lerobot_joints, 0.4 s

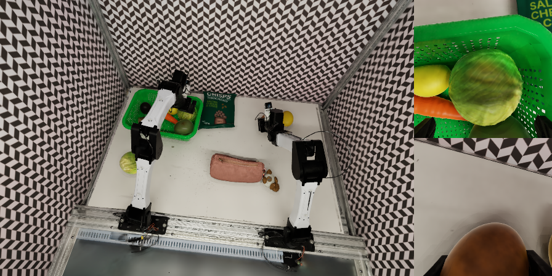R joints 10 125 77 13 6 -10, 572 -228 39, 81 1 -59, 17 -96 21, 65. L joints -10 134 130 -63 2 1, 538 210 119, 36 -9 -93, -20 -98 2, 93. Camera -129 42 978, 51 3 -86, 10 -99 2
{"right_j1.pos": 9.5, "right_j2.pos": 125.4, "right_j3.pos": 77.1, "right_j4.pos": 12.9, "right_j5.pos": 6.4, "right_j6.pos": -9.6, "right_grip.pos": 70, "left_j1.pos": -9.6, "left_j2.pos": 133.7, "left_j3.pos": 130.2, "left_j4.pos": -63.5, "left_j5.pos": 1.9, "left_j6.pos": 1.1, "left_grip.pos": 100}

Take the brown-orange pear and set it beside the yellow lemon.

{"right_j1.pos": 9.6, "right_j2.pos": 125.6, "right_j3.pos": 77.1, "right_j4.pos": 12.4, "right_j5.pos": 6.5, "right_j6.pos": -9.5, "right_grip.pos": 26, "left_j1.pos": -9.8, "left_j2.pos": 134.5, "left_j3.pos": 129.9, "left_j4.pos": -63.6, "left_j5.pos": 0.3, "left_j6.pos": 1.6, "left_grip.pos": 100}
